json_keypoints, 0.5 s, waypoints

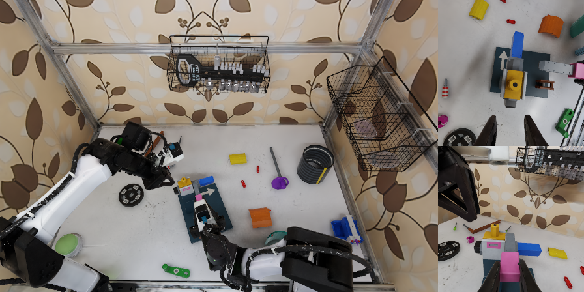R 227 -3 205, 94 34 3, 33 -94 9, 19. L 295 100 230, 19 -49 -85, -89 -46 7, 28. Camera -112 -78 901, 63 3 -78, 2 -100 -2
{"right": {"points": [113.6, -43.1, 201.5, 220.0, 15.7, 203.2, 233.1, -21.4, 206.6]}, "left": {"points": [272.7, 158.6, 332.4, 274.2, 88.6, 232.1, 316.3, 110.4, 228.8]}}

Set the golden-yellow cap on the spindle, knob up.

{"right": {"points": [97.0, -25.7, 174.3, 205.2, 27.0, 175.5, 212.5, 8.4, 175.3]}, "left": {"points": [268.3, 183.5, 307.1, 262.8, 108.4, 210.7, 299.7, 136.3, 198.7]}}
